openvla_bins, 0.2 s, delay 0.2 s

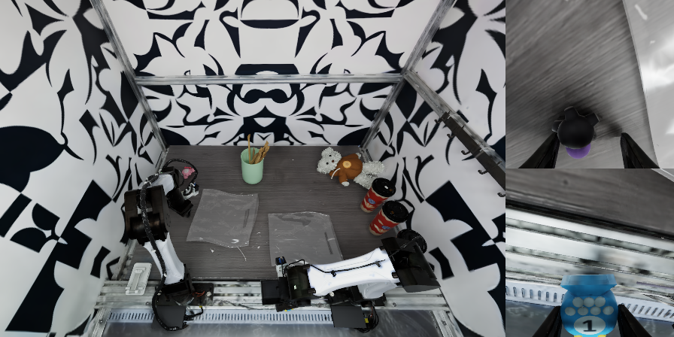R 114 440 721, -2 62 78, 98 -15 14, 47. L -317 197 970, 1 64 77, 84 42 -35, 55. Camera 895, 0 -62 -78

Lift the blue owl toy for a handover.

122 117 133 137 99 132 106 139 122 126 145 125 114 162
